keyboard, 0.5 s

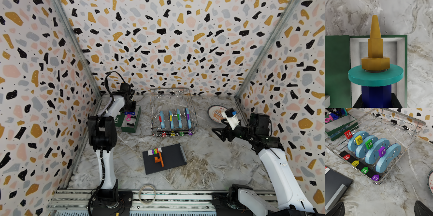R 301 616 403, -57 51 64, 75 1 66, 80. L -205 758 623, 4 92 40, 100 0 -9, 28. Camera 870, 1 77 64, 100 -2 0

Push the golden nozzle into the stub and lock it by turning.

R> w1 L> x12
